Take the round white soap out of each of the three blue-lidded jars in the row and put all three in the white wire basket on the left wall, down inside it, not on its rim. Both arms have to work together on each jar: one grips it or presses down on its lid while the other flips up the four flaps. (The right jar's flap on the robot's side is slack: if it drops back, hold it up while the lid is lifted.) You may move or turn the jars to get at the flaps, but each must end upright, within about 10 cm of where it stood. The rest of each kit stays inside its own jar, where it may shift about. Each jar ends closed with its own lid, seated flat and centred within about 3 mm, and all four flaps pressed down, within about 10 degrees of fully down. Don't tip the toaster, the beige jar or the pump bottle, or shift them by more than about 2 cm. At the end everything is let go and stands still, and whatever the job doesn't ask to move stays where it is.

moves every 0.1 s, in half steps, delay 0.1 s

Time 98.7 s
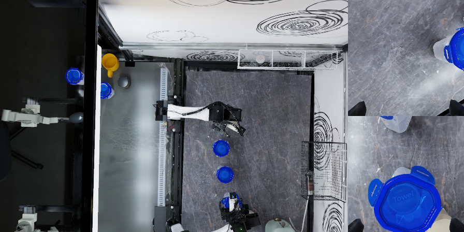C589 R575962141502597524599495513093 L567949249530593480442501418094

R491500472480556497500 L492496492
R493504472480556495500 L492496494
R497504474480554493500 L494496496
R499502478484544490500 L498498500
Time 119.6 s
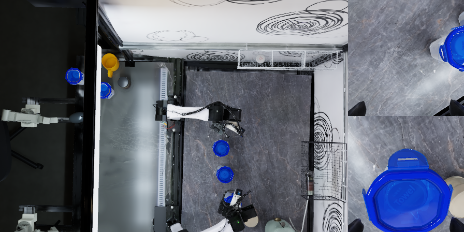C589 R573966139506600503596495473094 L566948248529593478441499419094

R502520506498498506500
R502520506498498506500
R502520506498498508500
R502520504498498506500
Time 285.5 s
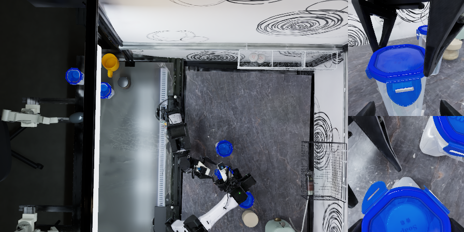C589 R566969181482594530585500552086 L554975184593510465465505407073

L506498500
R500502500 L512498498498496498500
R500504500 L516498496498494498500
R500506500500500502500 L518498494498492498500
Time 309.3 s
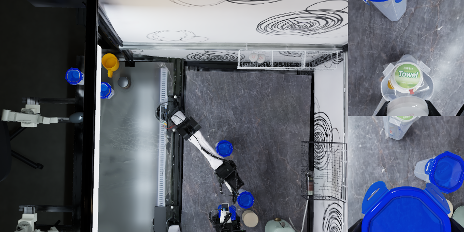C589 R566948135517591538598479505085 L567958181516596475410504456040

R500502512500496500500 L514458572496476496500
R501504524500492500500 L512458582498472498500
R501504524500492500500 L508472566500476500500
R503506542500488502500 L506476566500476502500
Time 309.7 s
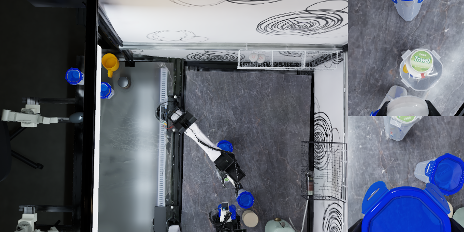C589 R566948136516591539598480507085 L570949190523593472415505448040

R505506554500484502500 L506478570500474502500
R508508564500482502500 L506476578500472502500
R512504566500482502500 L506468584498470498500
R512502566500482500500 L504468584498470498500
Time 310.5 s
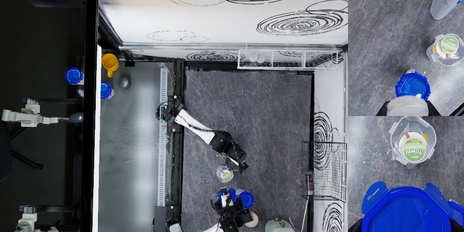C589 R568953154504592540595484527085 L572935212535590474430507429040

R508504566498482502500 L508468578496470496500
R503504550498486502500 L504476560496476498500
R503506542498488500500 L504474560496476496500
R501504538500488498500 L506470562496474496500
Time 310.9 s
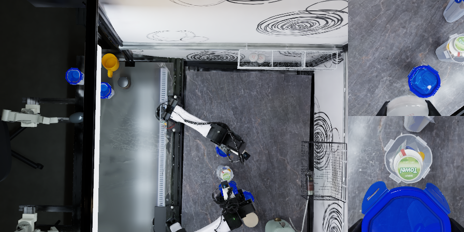C589 R569954163500592540593485534085 L573930222541588476439508421040

R503504550500486496500 L508460576494470492500
R503504540500488496500 L505466558496476494500
R505504532502490494500 L501466556496476492500
R507504526502492492500 L504468560494474492500
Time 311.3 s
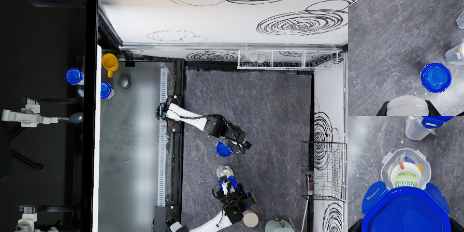C589 R569956169498592540590485540085 L573924232548585480449509414040

R507506530504492490500 L506462576494468490500
R503506524502494492500 L505470558494476492500
R502510518502494494500 L503466554494476492500
R502512512500496496500 L502468560496474492500
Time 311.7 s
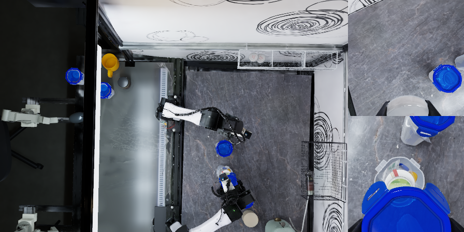C589 R570956173501591542588480542085 L573918243556582486462510408040

R500512512500496496500 L504464572494470490500
R498510510 L500460578494468488500
R496508506 L500456578494470486500
R498506502 L500458572494472486500
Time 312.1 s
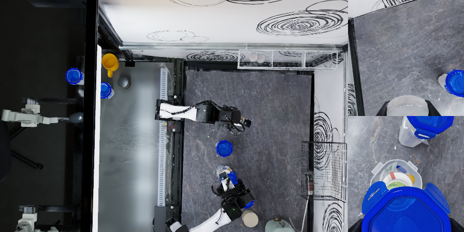C589 R570956174501590543588478543085 L573912255562578494477510403040

R498506502 L500460570494472486500
R496506502 L500462570494472486500
R496506500 L502462568496474486500
R498506500 L502460570496474484500
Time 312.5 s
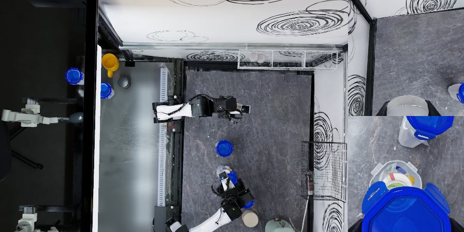C589 R570957174501590543588478543085 L571905269569572506498510401040

R500502498 L502458572498474484500
L504460570498476484500
L508460572498476484500
L512464576498476484500
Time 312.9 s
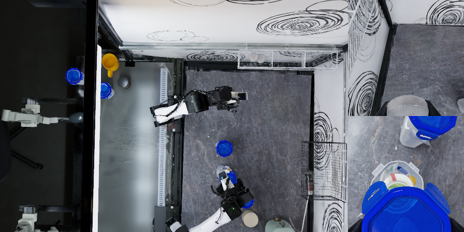C589 R570957174501591542587478544085 L568897281573566517515509402040

L518468572498478486500
L520472566498482486500
L519472556498484486500
L519474552500486486500
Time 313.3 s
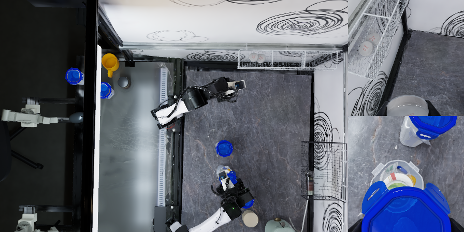C589 R570957174501591542587478544085 L567893290574562526527508404040

L519478542500490488500
L521480537500492488500
L521484535498492490500
L523486533498494490500
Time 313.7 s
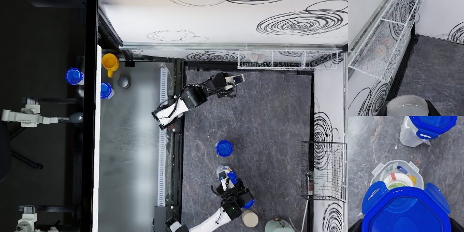C589 R570957174501591542587478544085 L566891296574559531533508406040

L521486531498494492500
L521488529498494492500
L521488529498494492500
L519490530498494492500
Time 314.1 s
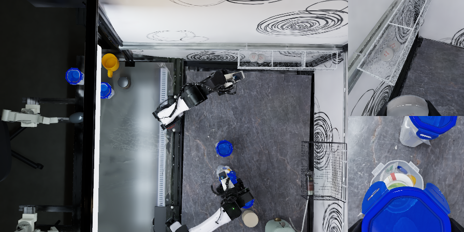C589 R570957174501591542587478544085 L566889299574558534536508407040

L521492525498494492500
L521494519498496492500
L522496515498498494500
L520496515498498494500
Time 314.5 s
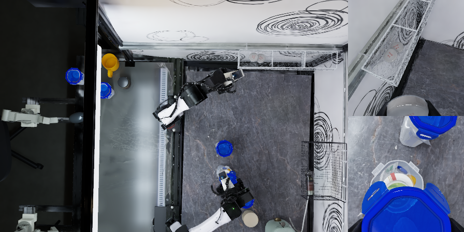C589 R570957174501591542587478544085 L566888300575556535538507408040

L520498515496498496500
L520498515496498496500
L518500514
L512498508
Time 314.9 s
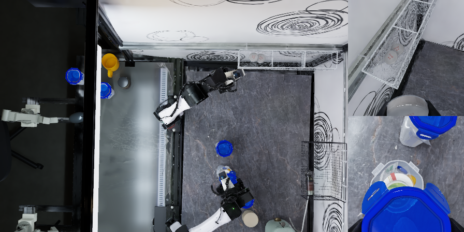C589 R570957174501591542587478544085 L568888302575557535539506408040

L504496502
hold
hold
hold
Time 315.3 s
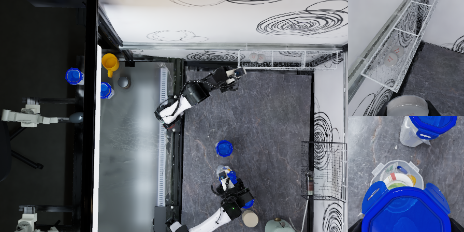C589 R570957174501591542587478544085 L568888302575556535539505408040

hold
R496502504 L506504508
R494504508498498500500 L512506514
R486508516498496502500 L529514531498498504500
R483510522498496504500 L543522543496498506500
R483514526498496504500 L553530555494496508500
R483518526496498506500 L553532557494496510500
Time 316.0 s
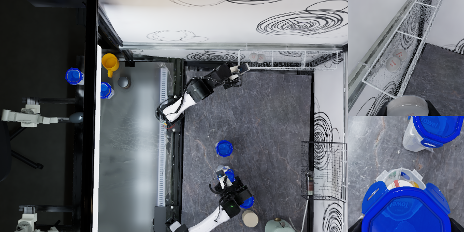C589 R567958177499591542585479548085 L574891308573558535541504409040

R489522522496500508500 L543530551494496508500
R494524516494502508500 L533528545494496508500
R500524508494502506500 L521532533494496508500
R504524504494504506500 L519532528494498508500
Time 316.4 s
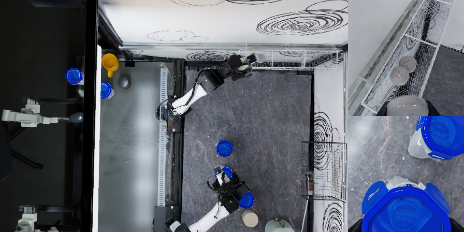C589 R564961180495592540585483550085 L581895317570562535543503410040

R504522502494504506500 L517536520494498510500
R504524500494504506500 L517536520494498510500
R504526500494504506500 L517536520494498510500
R504524500494504506500 L512532518494498508500
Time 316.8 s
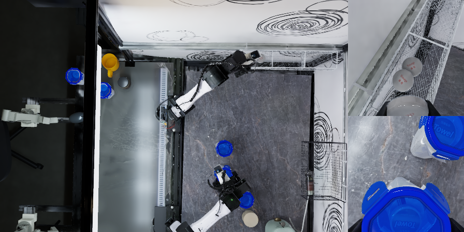C589 R564963180494592538585485550085 L584900319568565534543502410040

R504520500496504506500 L506522512496498506500
R504520500496502506500 L506520510496500506500
R502518500496502504500 L506518508496500506500
R502516500496502504500 L506520508496500506500
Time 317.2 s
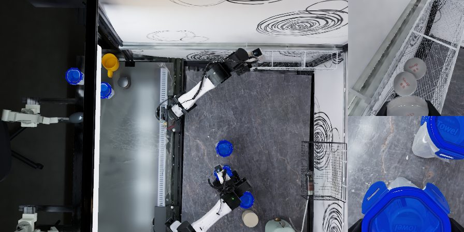C589 R564965181492593537586487550085 L586902321566567533544501410040

R502518500496502504500 L506526506496500508500
R502520500496502506500 L504526504494500508500
R502520500496502506500 L504524504496500508500
R502518500496502504500 L504526504496500508500
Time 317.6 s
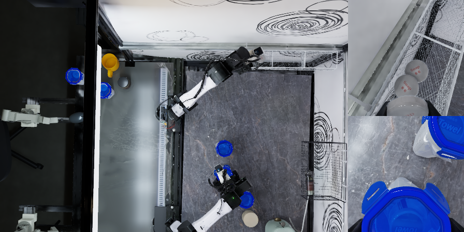C589 R565966181491593536586489550085 L587904323566568532544501410040

R502514498 L502522504496500506500
R502512498 L500518502496500506500
R502512498 L500518502496500506500
R502510498 L500518500496500506500
R502510498 L498516500496500506500
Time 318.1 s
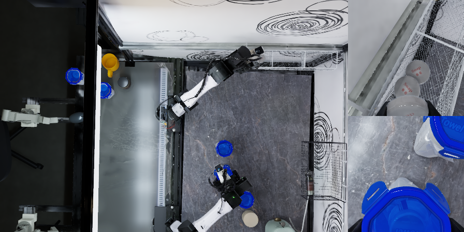C589 R565967181491593536586489550085 L587905323565569532544500410040

R502510500 L498514500
R502508498 L498514498
R502506498 L496510498
L496504498
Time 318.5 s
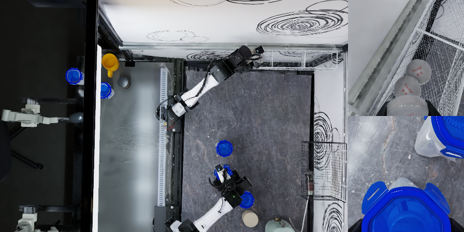C589 R565968181490593535586490550085 L588906323564570531544500410040

L496502498
hold
hold
hold
